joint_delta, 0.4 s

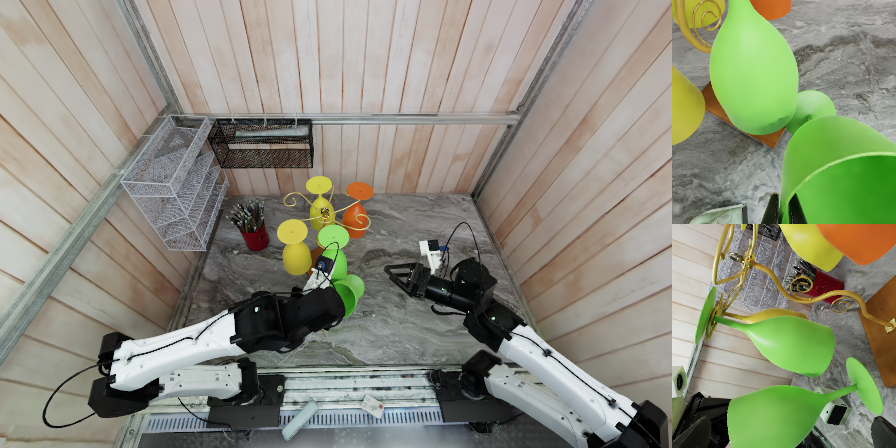R joints 31 43 29 3 -29 62, 211 -82 268, 48 86 -17, 26 -32 -91, 91. L joints -74 60 64 -58 -34 -39, 163 89 261, 68 -31 -67, -41 -91 1, 4. Camera -124 66 882, 63 -1 -78, -2 -100 0

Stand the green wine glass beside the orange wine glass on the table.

R583498468543645414501 L650456582328657602496
